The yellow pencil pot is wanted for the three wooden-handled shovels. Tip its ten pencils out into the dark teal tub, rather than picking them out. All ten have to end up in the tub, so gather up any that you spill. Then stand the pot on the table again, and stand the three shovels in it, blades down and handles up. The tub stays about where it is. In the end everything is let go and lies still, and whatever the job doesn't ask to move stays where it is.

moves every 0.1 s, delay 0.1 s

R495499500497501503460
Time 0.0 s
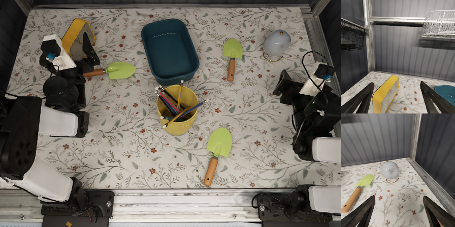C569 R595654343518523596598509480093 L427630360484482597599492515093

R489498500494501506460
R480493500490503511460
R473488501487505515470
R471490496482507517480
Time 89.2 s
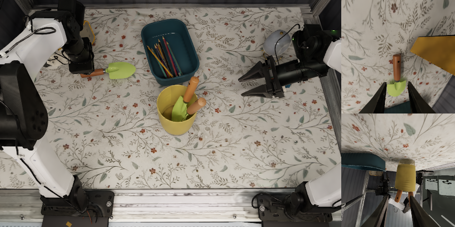C569 R548646328417555497509508401043 L429664358489598519484479596044

R508503498504500496500
R505502498503499496500
R504501497503499497500
R504501497502499497500
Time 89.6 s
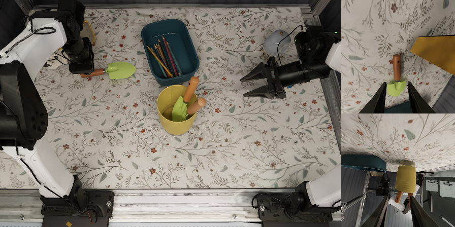C569 R549647329417556499508510401043 L429664358489598519484479596044

R504501497502499497500
R504501497502499497500
R503500497502499497500
R502500497
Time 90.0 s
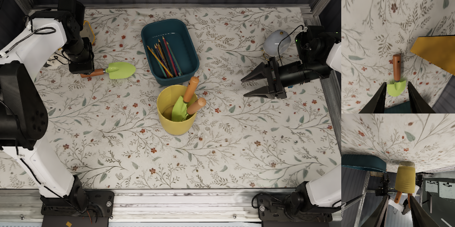C569 R550647328418557499509511401043 L429664358489598519484479596044

R501500498
hold
hold
hold
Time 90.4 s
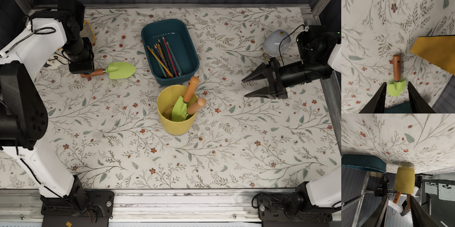C569 R550647328419558499510513401043 L429664358489598519484479596044

hold
L501504502
L501508504
L501518505
L501526506
L501528503
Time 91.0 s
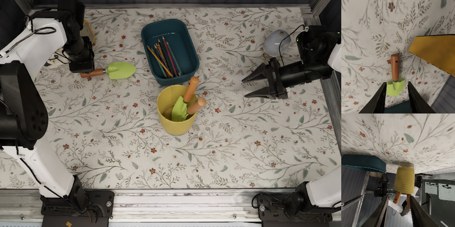C569 R550647328419559499510512401043 L429664359490597521484477596044

L500530499
L500528497
L500526497
L500525496
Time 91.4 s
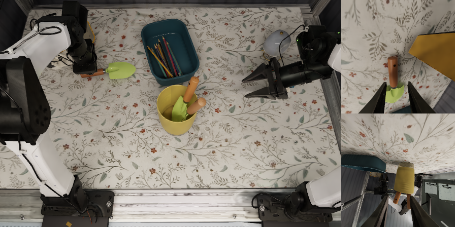C569 R550647328419559499510512401043 L429669361490597522484477596044

L500523495
L499522494
L499522494497499501500
L499522494497499501500
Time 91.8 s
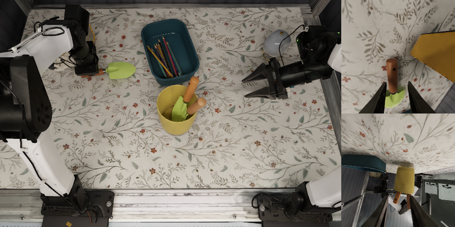C569 R550647328419559499510512401043 L429673362490597523484476596044

L499521493496500501500
L499518493496500501500
L499515493496500501500
L499514492496500501500
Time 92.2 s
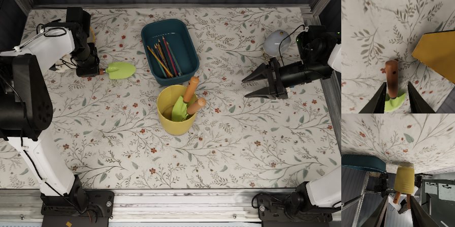C569 R550647328419559499510512401043 L429675362490597523484476596044

L499514491496500501500
L499514491496500501500
L499512492496500501500
L499508495
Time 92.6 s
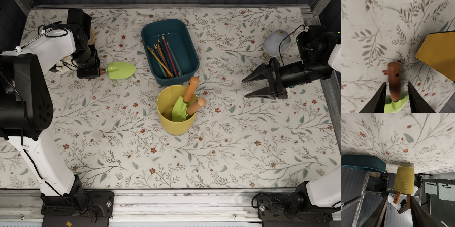C569 R550647328419559499510512401043 L429677361490597521484478596044

L499502498
hold
hold
hold
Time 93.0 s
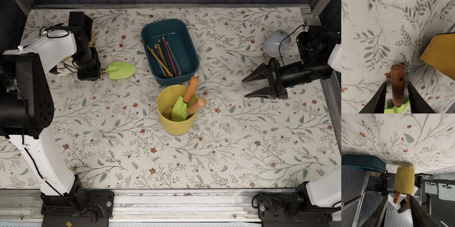C569 R550647328419559499510512401043 L429678360489597519484479596044

hold
hold
L500499501501500500471
L500499501501500500471
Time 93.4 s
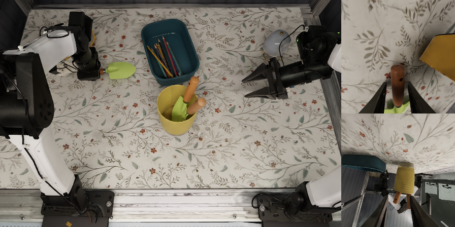C569 R550647328419559499510512401043 L429678360489597519484479596038

L501499501501500500484
L501499501501500500493
L501499500500500500493
L500499500500500500493
L501492497502503499490
L502486496504507499490
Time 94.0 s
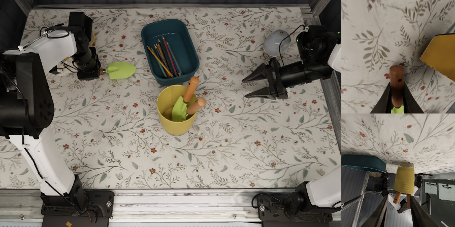C569 R550647328419559499510512401043 L429678360489597520484478596023

L505475492508514499490
L509463491512520499490
L513454495516524498490
L517450500518526498490
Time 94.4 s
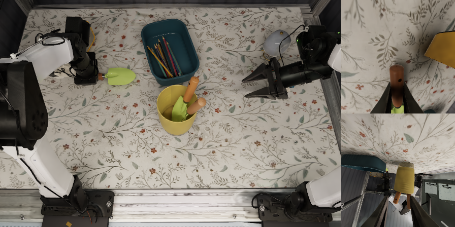C569 R550647328419559499510512401043 L429675354490597524495476597023

L520453502518527498490
L522458500516528499490
L523461499516529499490
L526461499517529499490
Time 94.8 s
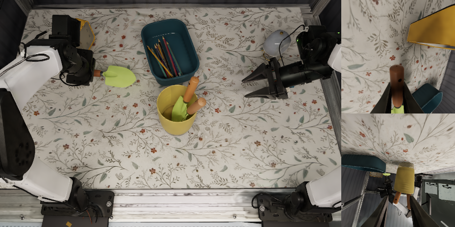C569 R550647328419559499510512401043 L432663352498592538516462591023

L528460499517530499490
L529459500518530499490
L530459501518530499490
L530460499518530499490
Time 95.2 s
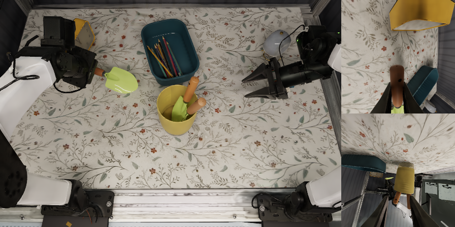C569 R550647328419559499510512401043 L438654349508587549538452579023

L531460498518530499490
L532460498519530499490
L533460497519530499490
L533460497519530499490
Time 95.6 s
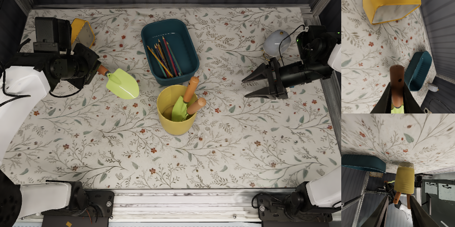C569 R550647328419559499510512401043 L444646347521581555556444561023

L534460496520530499490
L534460495520530498490
L534459494520530498490
L534459494521530498490
